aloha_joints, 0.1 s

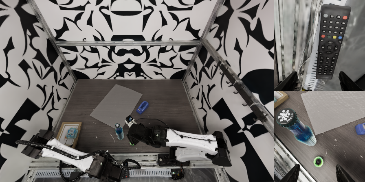R joints 75 63 51 -42 18 29, 127 -36 182, 45 46 -77, 66 -75 -6, 61. L joints -106 80 49 -56 -1 -28, -64 95 68, 0 -2 -100, -98 -22 1, 73. Camera -129 -56 887, 63 -2 -77, -1 -100 1
[-1.853, 1.396, 0.855, -0.970, -0.017, -0.496, 0.81, 1.302, 1.098, 0.897, -0.732, 0.323, 0.498, 0.67]

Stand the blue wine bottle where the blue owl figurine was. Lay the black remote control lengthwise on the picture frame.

[-1.895, 1.453, 0.889, -0.920, -0.036, -0.494, 0.81, 1.262, 1.053, 0.923, -0.613, 0.212, 0.270, 0.68]
